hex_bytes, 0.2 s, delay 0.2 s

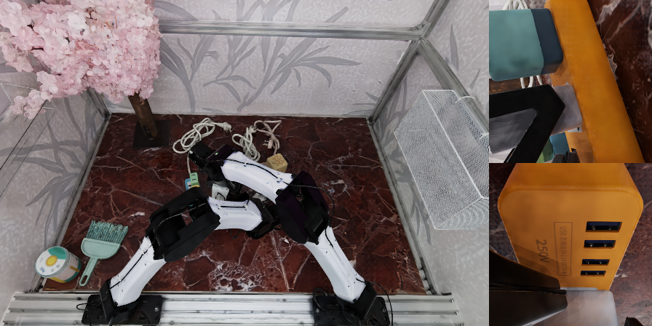R -35 797 472, 12 93 36, -95 0 31, 65. L -29 805 430, -46 39 79, 20 92 -34, 0. Camera 854, 2 82 57, 100 -2 0

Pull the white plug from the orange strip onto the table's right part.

8087F681280080080054D800800800800800800FFF
